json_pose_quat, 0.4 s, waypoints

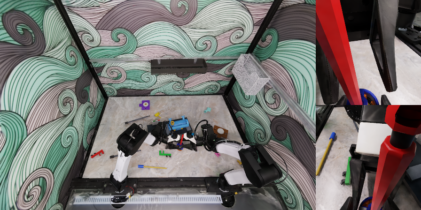R 227 -81 96, 7 92 -39, 100 -9 -2, 38. L 229 -73 54, -30 -92 -24, -95 31 1, 41. Camera -114 61 905, 64 1 -77, -1 -100 -2
{"right": {"position": [0.227, -0.081, 0.096], "rotation": [0.380, -0.617, -0.559, -0.404], "gripper": 0.038}, "left": {"position": [0.229, -0.073, 0.054], "rotation": [0.500, 0.466, -0.636, 0.359], "gripper": 0.041}}

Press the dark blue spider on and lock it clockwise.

{"right": {"position": [0.229, -0.081, 0.105], "rotation": [0.376, -0.609, -0.564, -0.413], "gripper": 0.040}, "left": {"position": [0.232, -0.071, 0.055], "rotation": [0.486, 0.472, -0.637, 0.368]}}
